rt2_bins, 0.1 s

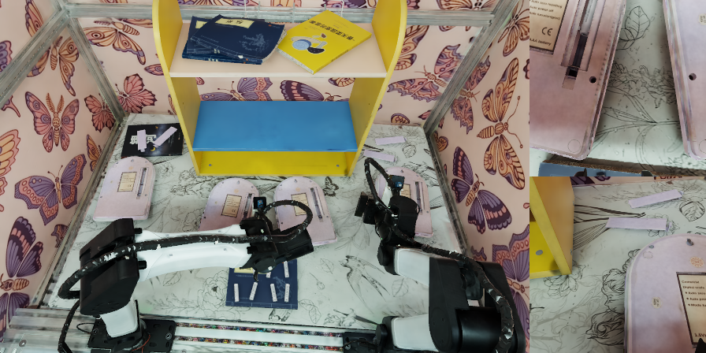R 373 -320 86, 90 -8 -43, -10 -99 -3, 94. L 221 10 98, 55 10 -83, 12 -99 -5, 33. Camera -98 -27 848, 57 4 -82, 6 -100 -1

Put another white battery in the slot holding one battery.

0 128 128 128 128 128 128 0 111 124 126 126 119 127 165
